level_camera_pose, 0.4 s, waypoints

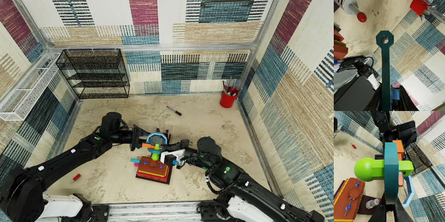R -21 596 303, -89 20 41, 17 -69 70, 10. L -77 642 370, 94 32 11, 16 -71 68, 26. Camera 881, -1 77 63, 100 2 0
R495649326411520541517431570010 L481661343594532511516429568026

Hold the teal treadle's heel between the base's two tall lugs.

R495649326411520542517431570000 L480663343593534513515431570000
